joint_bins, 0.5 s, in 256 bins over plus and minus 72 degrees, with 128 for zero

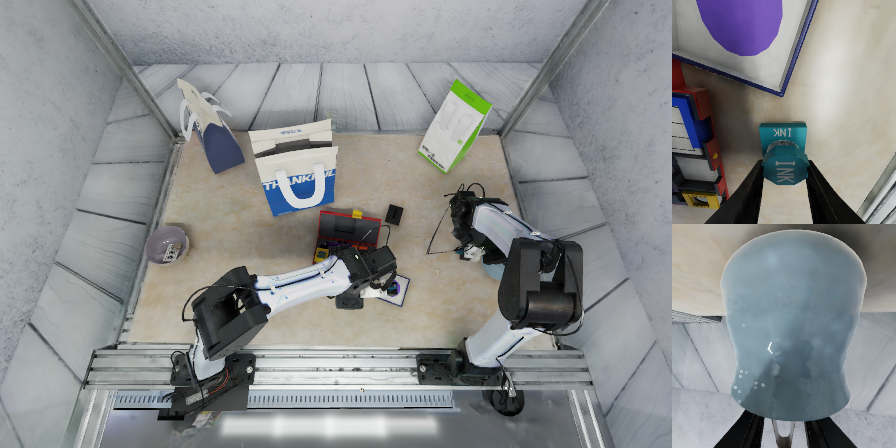R joints -2 107 64 -64 63 -74, 268 -465 108, -17 -88 -45, 98 -17 -2, 35. L joints -63 118 84 -57 1 29, 178 -33 31, 0 -1 -100, -100 1 0, 40. Camera 0 0 850, 43 0 -90, 0 -100 0

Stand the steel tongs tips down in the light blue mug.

128 128 128 129 128 128 182 128 130 127 130 128 128 0
